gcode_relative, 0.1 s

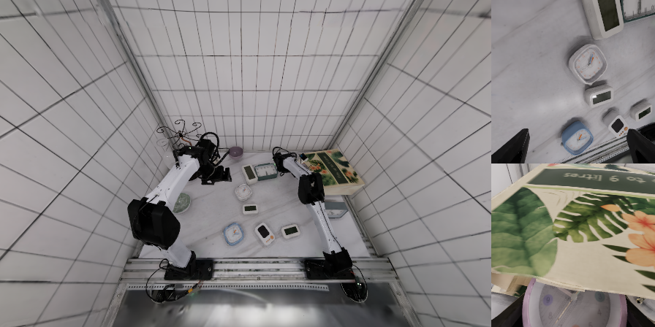R 530 -321 53, 21 -90 -38, -95 -28 12, 82. L 340 178 203, 12 -36 -93, -6 -93 35, 92. Camera -54 60 800, 65 0 -76, 0 -100 0

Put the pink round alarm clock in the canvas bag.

T1 G91 G1 X0.7 Y-4.4 Z-0.2 A-0.3 B0.0 C-0.2 S41.2
T2 G91 G1 X0.0 Y0.0 Z0.0 A0.0 B0.0 C0.0 S92.6
